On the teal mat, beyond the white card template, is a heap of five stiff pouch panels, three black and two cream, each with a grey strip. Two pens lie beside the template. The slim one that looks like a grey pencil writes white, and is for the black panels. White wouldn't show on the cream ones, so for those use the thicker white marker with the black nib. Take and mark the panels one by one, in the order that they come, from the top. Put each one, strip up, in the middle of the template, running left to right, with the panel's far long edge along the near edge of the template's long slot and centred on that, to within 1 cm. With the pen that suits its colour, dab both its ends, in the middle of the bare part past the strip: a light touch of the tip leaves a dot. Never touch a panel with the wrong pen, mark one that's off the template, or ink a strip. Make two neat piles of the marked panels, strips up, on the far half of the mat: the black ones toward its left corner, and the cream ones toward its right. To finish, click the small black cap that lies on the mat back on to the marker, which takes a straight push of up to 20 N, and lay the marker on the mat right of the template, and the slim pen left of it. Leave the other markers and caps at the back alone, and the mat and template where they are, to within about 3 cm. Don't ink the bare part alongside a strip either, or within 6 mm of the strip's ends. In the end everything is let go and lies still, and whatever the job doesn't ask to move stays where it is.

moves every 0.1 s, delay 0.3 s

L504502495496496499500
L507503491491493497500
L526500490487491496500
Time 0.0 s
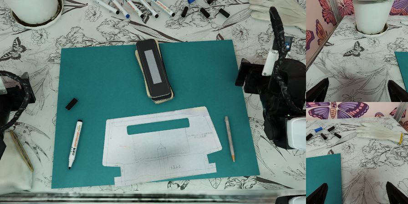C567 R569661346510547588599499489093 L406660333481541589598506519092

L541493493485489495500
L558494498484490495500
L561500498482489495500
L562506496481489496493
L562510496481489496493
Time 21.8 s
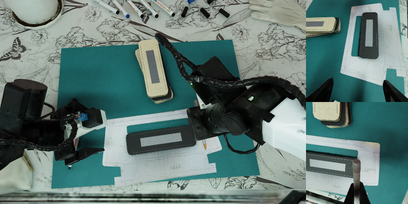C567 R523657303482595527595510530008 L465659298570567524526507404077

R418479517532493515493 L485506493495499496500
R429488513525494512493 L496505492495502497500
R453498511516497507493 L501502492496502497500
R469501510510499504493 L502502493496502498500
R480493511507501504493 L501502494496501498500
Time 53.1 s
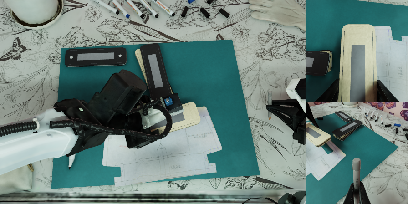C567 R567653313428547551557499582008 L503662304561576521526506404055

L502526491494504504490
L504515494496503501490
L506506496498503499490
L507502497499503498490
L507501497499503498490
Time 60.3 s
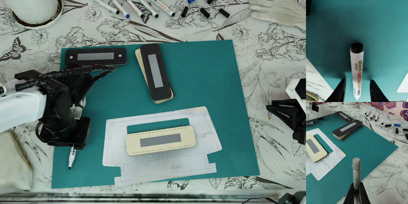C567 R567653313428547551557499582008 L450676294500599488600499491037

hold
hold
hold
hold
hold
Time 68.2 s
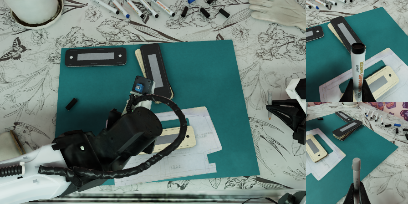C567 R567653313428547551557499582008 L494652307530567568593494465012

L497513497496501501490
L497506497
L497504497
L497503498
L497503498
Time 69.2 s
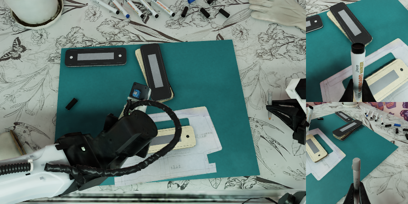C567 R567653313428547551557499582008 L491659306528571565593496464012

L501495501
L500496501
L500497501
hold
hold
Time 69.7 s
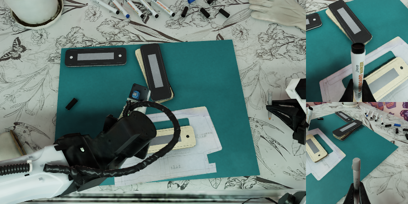C567 R567653313428547551557499582008 L491660305529571564593496463012

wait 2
L499509499499500502490
L498518498498500505490
L497524497497500506490
L495529496496500508490
L494528495496500508490
L493525494496500508490
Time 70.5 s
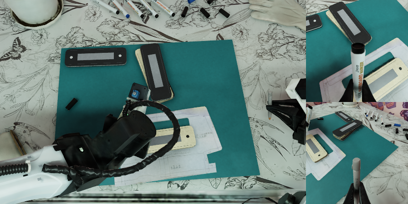C567 R567653313428547551557499582008 L491660305529571564593496463012

L491522493496501507490
L490522491495501508490
L489522491495501508490
L489522491495501508490
L489522491495501508490
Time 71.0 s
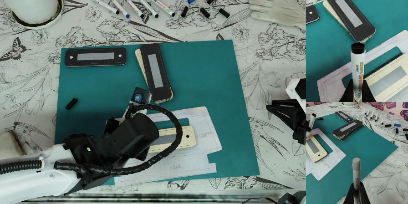C567 R567653313428547551557499582008 L491665305526574562593499463012

L489522491495501508490
L489522490495501508490
L489522490495501508490
L496499496499500501490
L502476502504500494490
L497472497501499494490
L492468494498499494490
L478472488488495496490
L463481482479492500490
L450490480469488503490
L444494478463486503490
L442503480461484503490
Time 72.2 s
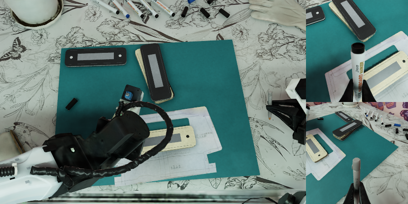C567 R567653313428547551557499582008 L486659302526577559594495466012

L442509480460485503490
L447512484465486502490
L452513489470488501490
L464515492478493502490
L475516495484496502490
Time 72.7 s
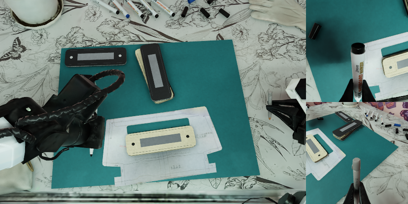C567 R567653313428547551557499582008 L461661298512596525599489493012

L489516495488499502490
L495518495490500503490
L498518494490501503490
L499518493491501504490
L500512496493501503490
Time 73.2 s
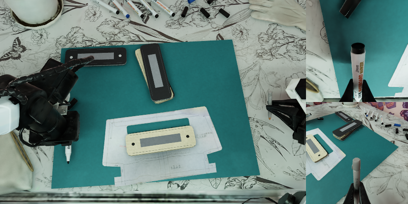C567 R567653313428547551557499582008 L447670295506600499599494509012

L501507498495501501490
L502501501
L503499502
L503499502
L503499502
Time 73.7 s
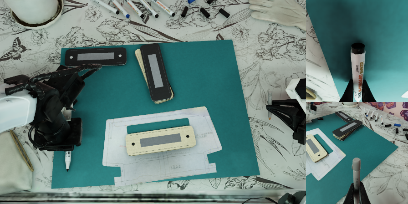C567 R567653313428547551557499582008 L446677292501599488600500508012

L503498502
L503499502
L503499502
L503499502
L503499502
L502499502
L502499502
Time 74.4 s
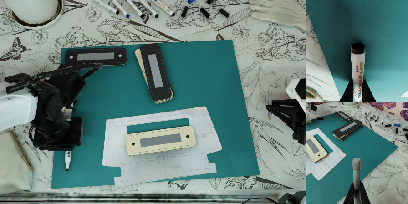C567 R567653313428547551557499582008 L446677292500599487600501508012

L502499502501500499534
L503500502501500499534
L502499502501500500525
L497499500
L496499499
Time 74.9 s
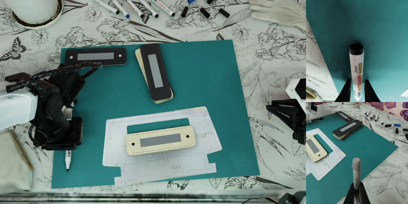C567 R567653313428547551557499582008 L447677293502599487600499508032

L497499499
L497499499
L497499499
L499490504505500500500
L501480509509500497500
L510467514516506493500
L519458517521512489500
L534459514523524487500
L545463512524534486500
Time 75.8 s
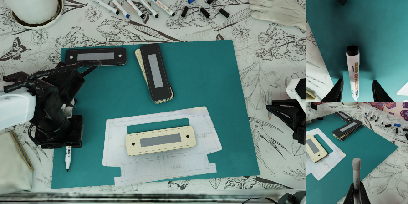C567 R567653313428547551557499582008 L447675294504600491600497507045

L554471511525540486506
L559474512526543485506
L562480511526544484513
L564485509526545483510
L563491505525546483513
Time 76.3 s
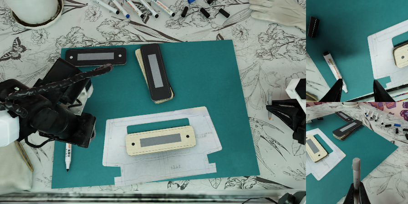C567 R567653313428547551557499582008 L460662298517597514595487472049

L563495502525547484508
L563496501525547484510
L563496500525546484506
L562499499523543484508
L562502498521540485505
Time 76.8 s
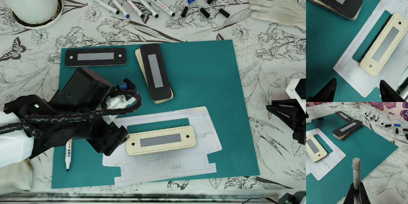C567 R567653313428547551557499582008 L480660301541588524565491424068

L551512495513530489500
L542516495507522492500
L529508498504513493500
L521502500502508494500
L516494500502505493500
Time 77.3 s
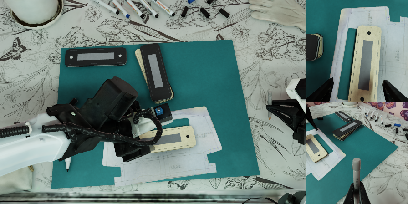C567 R567653313428547551557499582008 L497668300556582516525502403077

L515491500501505493500
L514490500501504493500
L514490499501504493500
L513491499501504493500
L512492499501504493500
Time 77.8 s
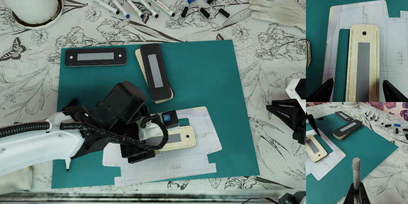C567 R567653313428547551557499582008 L500672300556582514520503402077

L511493499501504494500
L508495499501503496500
L505497499
L502498500
hold
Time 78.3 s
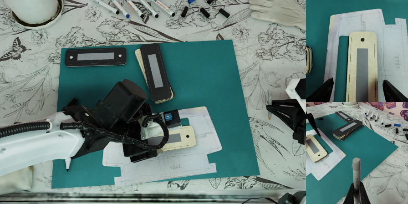C567 R567653313428547551557499582008 L502670300560579513517503402077

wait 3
L498506499499499502500
L497512497497499503500
L496516496497499504500
L496518496496499504500
L496514496497499503500
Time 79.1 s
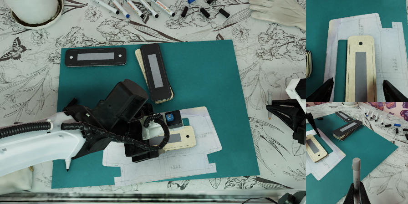C567 R567653313428547551557499582008 L503670299561578512516503401077

L497511497498499503500
L498506498
L498504498
L498503499
L498502499
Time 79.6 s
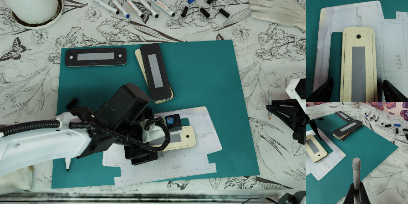C567 R567653313428547551557499582008 L502675298558581509516500401077

L498502499
L498502499
L498502499
L498502500
L498503500
L498502500
L498502500
L498502500
L498502499
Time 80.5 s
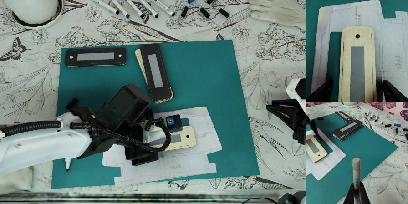C567 R567653313428547551557499582008 L503675298558581509516500401077

L498502499
L499502499
L499502499
L499502499
hold
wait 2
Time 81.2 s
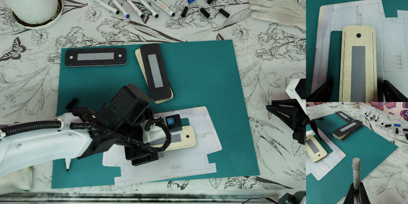C567 R567653313428547551557499582008 L502676298557581510517500401077

L499500499500500500470
L499500499500500500470
L499500499500500500484
L499500499500500500493
L499500499500500500493
L499500499500500500493
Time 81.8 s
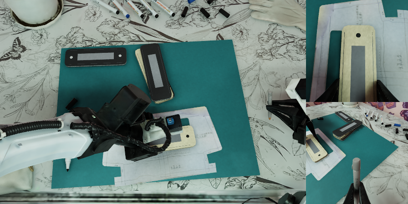C567 R567653313428547551557499582008 L502676298557581510517500401055

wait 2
L501489501501500498490
L502477503503499495490
L505467511504494495490
L510457519504490494490
L522457537503482495490
L532461551501476497490
L541466564500470497490
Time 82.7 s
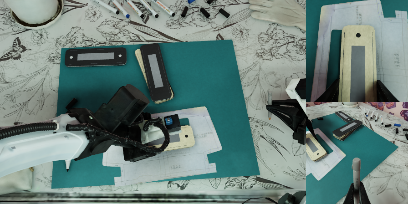C567 R567653313428547551557499582008 L501673298557581511519500402055

L542479568499467499490
L538493566497465501490
L537498565497465501490
L537500565497467501490
L538501565498469500490
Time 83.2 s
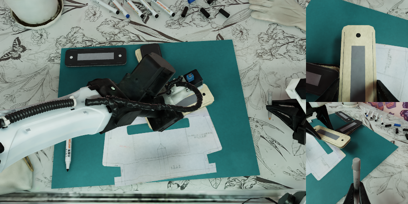C567 R567653313428547551557499582008 L515662318554579529547501412055

L535504558499475499490
L531507549500481499490
L520513532500489500490
L512516521501494501490
L502518510500496502490
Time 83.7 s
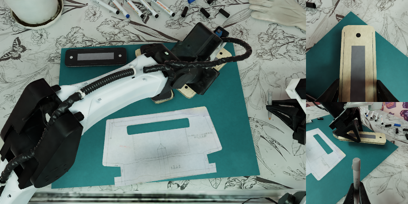C567 R567653313428547551557499582008 L532665343542580544574498433055

L500516508500498502490
L501509508
L502503508
L503497509503498499490
L503496509503498499490
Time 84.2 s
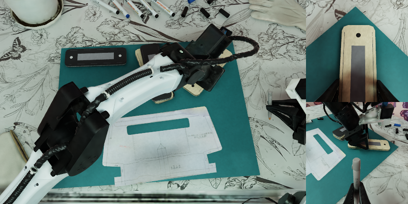C567 R567653313428547551557499582008 L535674348537582543578498437055

L503496509503498499490
L503496509503498499490
L502496508502499499490
L502496508502499499490
L501496507
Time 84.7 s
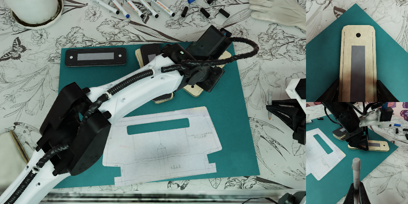C567 R567653313428547551557499582008 L535676348536583543578499438055

L501496505
L501497503
L501498502
hold
hold
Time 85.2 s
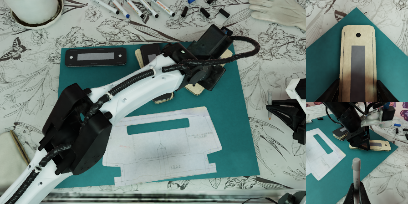C567 R567653313428547551557499582008 L536675349536582545578499438055

hold
hold
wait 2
L500500500501500499524
L500500500500500499524
L500500500500500500516
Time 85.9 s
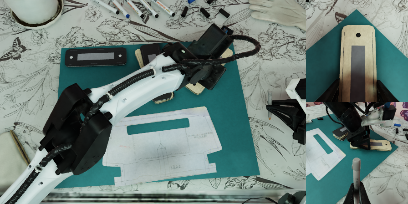C567 R567653313428547551557499582008 L537675349536582545578499438055

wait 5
L500479502502498497500
L501458505505497494500
L492438507506488491500
L484419508508480488500
L467421506507467487500
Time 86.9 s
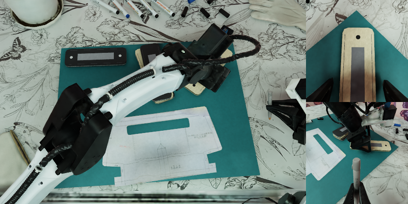C567 R567653313428547551557499582008 L537675350537581545579499438077

L454434504505458487500
L444464499501452489500
L440488496499450492500
L440503493497453494500
L439506490497457496500
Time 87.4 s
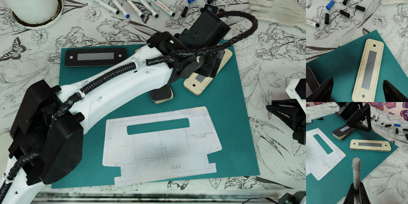C567 R567653313428547551557499582008 L526655350527576559593494465077

L449504491498468498500
L459500494499477500500
L474506497499487502500
L482516499498493505500
L486513499498496505500
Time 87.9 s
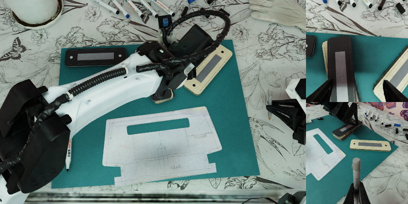C567 R567653313428547551557499582008 L507661345499579561599491513077

L488511499499498505500
L488510499499498505500
L489510499499498504500
L490508500499498504500
L490508500499498504500
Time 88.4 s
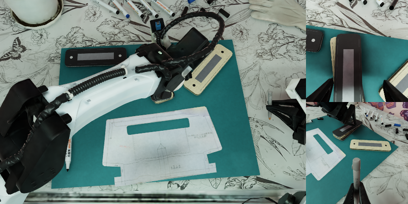C567 R567653313428547551557499582008 L504663344495580560598491519077

L491506501499498503500
L492506500499499503500
L495505499
L498503499
hold
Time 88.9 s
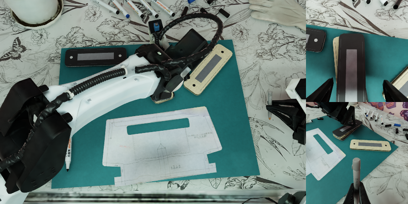C567 R567653313428547551557499582008 L503664344493580560598493521077

hold
L501498500
L502498500
L502498500
L502498500
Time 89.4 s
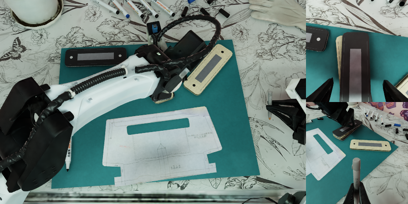C567 R567653313428547551557499582008 L501666344491580559598495521077

L502498500
L501498500
L501498500
L502498500
L501498500
L501498500
hold
L501498500
L501498500
L501504500500500500500
L500509499499500501500
L499514499498500502500
L499518498498500503500
L499519498497500503500
L499516498498500502500
L499509499
L500505500
L500505500
L500505500
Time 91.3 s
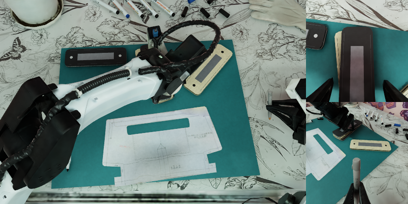C567 R567653313428547551557499582008 L501670343489581557598498521077

L500505500
L500505500
L500505499
L500504499
L500503499
L499502499
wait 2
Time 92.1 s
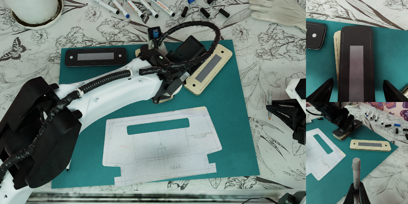C567 R567653313428547551557499582008 L501671343489581557598498521077

hold
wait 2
L500499500500500500470
L500499500500500500470
L500499500500500500484
L500499500500500500493
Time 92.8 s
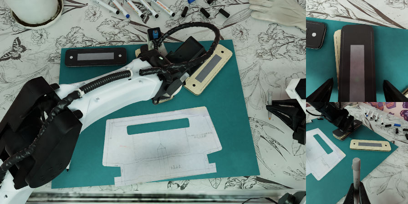C567 R567653313428547551557499582008 L501671343489582557598499521070

L500499500500500500493
L500499500500500500493
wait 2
L504481503503501497490
L509462507506502493490
L514446506510509490490
L520431505514516487490
L522431494515528488490
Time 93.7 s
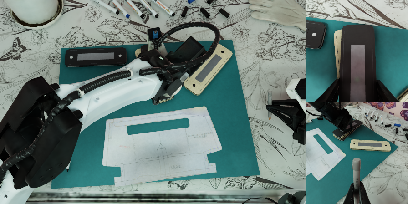C567 R567653313428547551557499582008 L501671343489582557598499521055

L524438486516538490490
L522458475514545495490
L522472468513549498490
L522479464512551498490
L521479462511551498490
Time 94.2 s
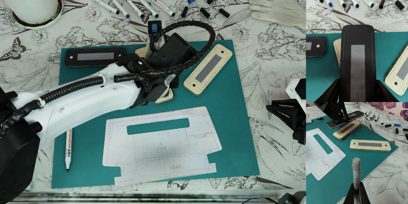C567 R567653313428547551557499582008 L501659339508577564600493497055

L521477462512552497490
L520475462512552496490
L518478461511552495490
L516481460510551495490
L512483461510549495490
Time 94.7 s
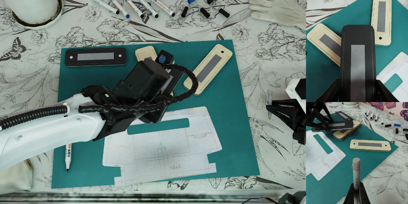C567 R567653313428547551557499582008 L501662323536578552582500442055

L510483460509548495490
L509486463507540494490
L508489465505533495490
L504503472500522498490
L503514479497514500490
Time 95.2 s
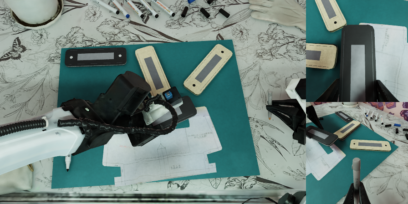C567 R567653313428547551557499582008 L502665307556578527538505408055

L503517486495508500490
L502522489494505501490
L503516491495504500490
L506507494497504498490
L507499496498504496490
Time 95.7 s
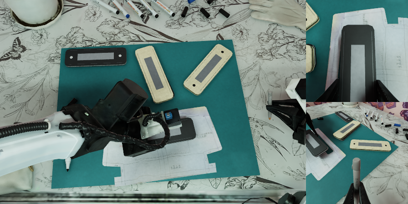C567 R567653313428547551557499582008 L501671300556581514519504402055

L507498496498504497490
L506498496498503497490
L506498495498503497490
L506498496498503497490
L506498496498503497490
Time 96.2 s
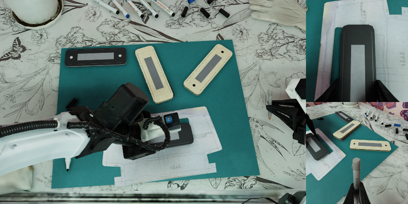C567 R567653313428547551557499582008 L501675299555583512519501402055

L505497496499503497490
L504497497499502498490
L503497499
L503497500
L502496501
L502496501
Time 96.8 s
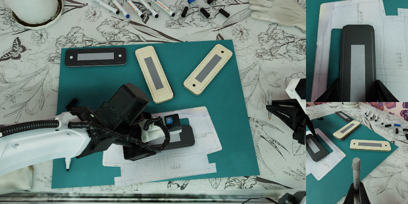C567 R567653313428547551557499582008 L501675298556582509517499401055

L502497502
L502497502
L502497502
L502497502
L502497501
L501498501
L501498501
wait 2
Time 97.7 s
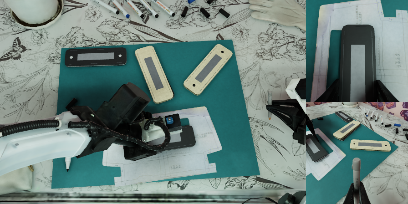C567 R567653313428547551557499582008 L502675298557582509516499401055

hold
hold
hold
L500499500500500500524
L500499500501500500524
L500499500500500500517
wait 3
R498492506501505498493
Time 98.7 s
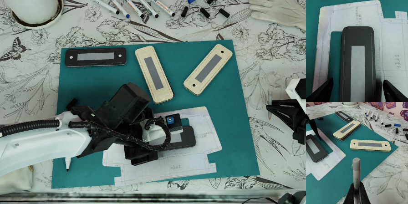C567 R567653313428547551557499582008 L502675298557581509516499401077

R497484512501511496493
R479476514502516494493 L501487502503501497500
R466472515502520495493 L503473503505501494500
R452478514497524500493 L494463502506502493500
R450482517493531506493 L484460500507503493500
R446492518489532508493 L462470494504504494500
R443498518489533507493 L441484491501503497500
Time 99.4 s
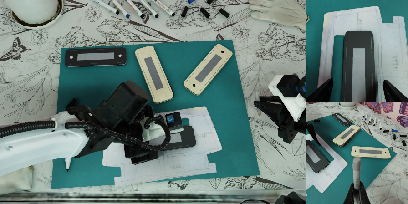C567 R555646312434549557562492578008 L503670299560579511516502401078

R441501517491531505493 L427498489498501497500
R441499517495530504493 L424504487498500495500
R439492518499529503493 L424511483497499493500
R433482520502526504493 L425515481496499491500
R428478519504523505493 L430515482495498490500
